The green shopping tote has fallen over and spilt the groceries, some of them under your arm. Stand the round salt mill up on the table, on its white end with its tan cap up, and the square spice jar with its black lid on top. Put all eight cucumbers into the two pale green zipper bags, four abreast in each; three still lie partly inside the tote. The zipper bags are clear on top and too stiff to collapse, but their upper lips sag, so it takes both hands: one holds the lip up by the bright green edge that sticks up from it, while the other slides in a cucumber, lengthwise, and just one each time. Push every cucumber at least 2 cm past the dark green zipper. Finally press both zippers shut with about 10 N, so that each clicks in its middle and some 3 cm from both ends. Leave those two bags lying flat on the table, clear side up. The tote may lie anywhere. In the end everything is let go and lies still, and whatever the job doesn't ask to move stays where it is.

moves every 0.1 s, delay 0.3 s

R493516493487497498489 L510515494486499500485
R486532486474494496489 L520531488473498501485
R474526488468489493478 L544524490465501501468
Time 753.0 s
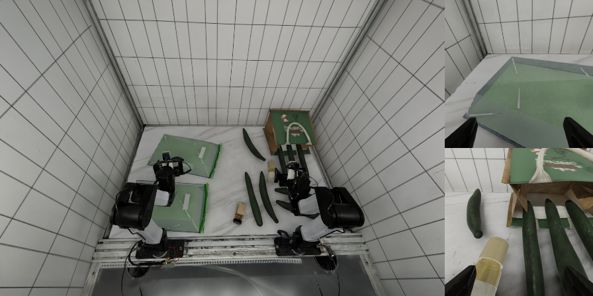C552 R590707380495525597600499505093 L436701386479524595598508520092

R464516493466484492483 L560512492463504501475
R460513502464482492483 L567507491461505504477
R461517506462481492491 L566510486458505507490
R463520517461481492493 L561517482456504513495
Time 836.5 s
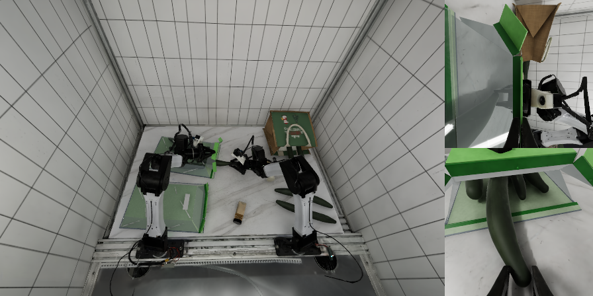C552 R517721396417544535539501592023 L497702400595521524522403497001

R445477516509503517500
R446480515507502515500
R445482514507501513500
R456484510506500509500
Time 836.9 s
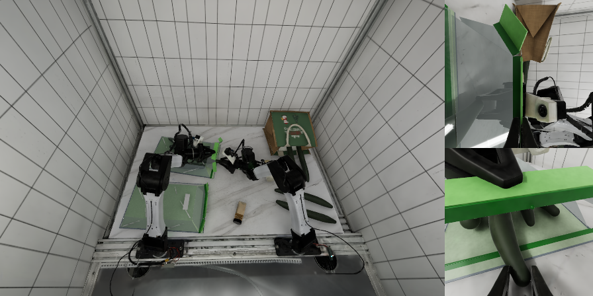C552 R501721399413532538541502591022 L497702400595521524522403497001

R466485505505498507500
R483487501504497504500
R490493498502497502500
R493494496501497501500 L502500499
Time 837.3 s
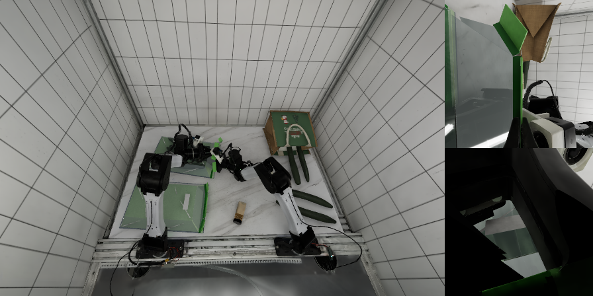C552 R484720402411522540541501591021 L496702400595521524522403497001

R494495496501497501500 L502500499
R494494496501497501500 L502500499
R493495495501497501500 L502500499
R494495495501497501514 L502500499
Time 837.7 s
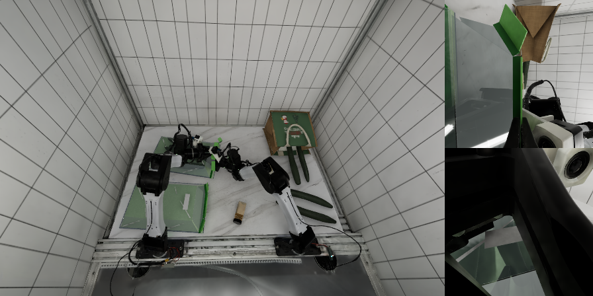C552 R482719403410519540541500591021 L496702401595521524522403497001

R494495496501497501512
R494494495501497501506
R493494494501497501500
R493494494501497501500
R493494494501497501500
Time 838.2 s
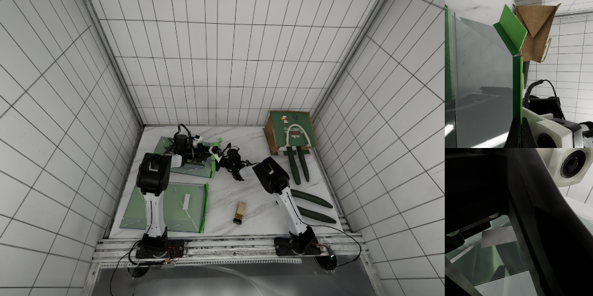C552 R482719403411519541542500591033 L496702400595521524522403497001

R493494494501497501500
R494494495501497501500
R494494495501497501500
R494494495501497501500
R506489488503494502500 L501500500500500500508
R518485482505490504500
R544485476505489503500 L500506500499499503500
R569483478504492501500 L497511501500498505500
R587486479501494495500 L495518498500499514500
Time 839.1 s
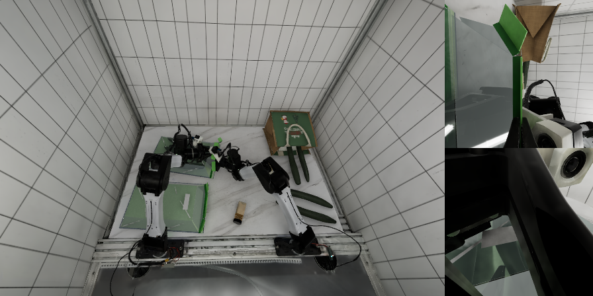C552 R482719402410519539540500592032 L496702400595521524522403498001

R592484480500496491500 L492524495500499523500
R576475471505490484500 L490526494502500534500
R560468462508484478500 L487526493502500542500
R546475446511480472512 L485521494503500545500
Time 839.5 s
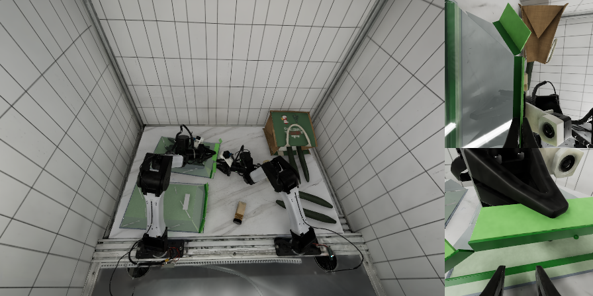C552 R500719394407521531532502595032 L498704400593527525528404499002

R544491430511480467512 L483515496504500546500
R545514414507480464520 L482511497505500545500
R546527405503480463514 L481509498506500545500
R542527406503479462517 L480508498507500544500
